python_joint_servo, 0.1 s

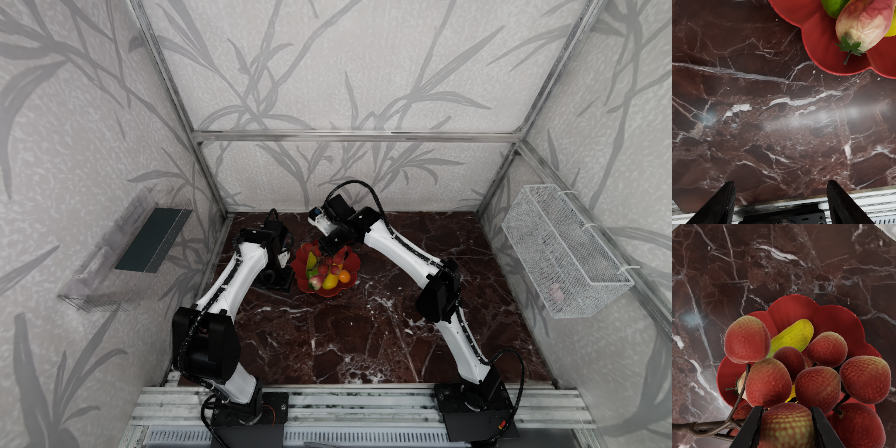R joints 42 134 137 -61 -5 -1, 415 89 188, 33 42 -84, 72 -69 -7, 31. L joints -13 92 81 -77 0 -1, 282 237 160, 4 0 -100, -22 -98 -1, 63. Camera -136 78 907, 67 -3 -74, -5 -100 0
right.servo_j([0.731, 2.333, 2.391, -1.068, -0.093, -0.022])
right.gripper.move(0.031)
left.servo_j([-0.232, 1.598, 1.408, -1.341, -0.008, -0.016])
left.gripper.move(0.063)

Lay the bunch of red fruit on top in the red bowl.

right.servo_j([0.729, 2.367, 2.307, -1.026, -0.094, 0.000])
right.gripper.move(0.027)
left.servo_j([-0.232, 1.609, 1.406, -1.336, -0.005, -0.017])
left.gripper.move(0.064)
